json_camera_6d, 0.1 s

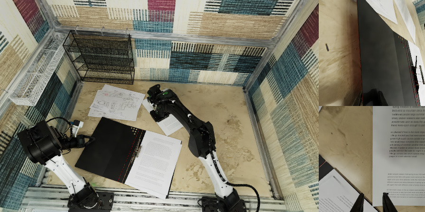R -2 71 1029, -12 45 89, 83 -45 34, 24. L -370 183 1008, 75 -6 66, 64 -18 -75, 18. Camera 967, 3 -57 -82
{"right": {"position": [-0.002, 0.071, 1.029], "rotation": [-0.547, -0.775, 0.317, 0.829, -0.448, 0.336], "gripper": 0.024}, "left": {"position": [-0.370, 0.183, 1.008], "rotation": [-0.158, -0.983, 0.098, 0.639, -0.178, -0.749], "gripper": 0.018}}

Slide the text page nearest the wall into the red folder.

{"right": {"position": [-0.002, 0.095, 1.064], "rotation": [-0.553, -0.746, 0.371, 0.829, -0.451, 0.331], "gripper": 0.024}, "left": {"position": [-0.369, 0.183, 1.008], "rotation": [-0.158, -0.983, 0.098, 0.639, -0.177, -0.749], "gripper": 0.014}}
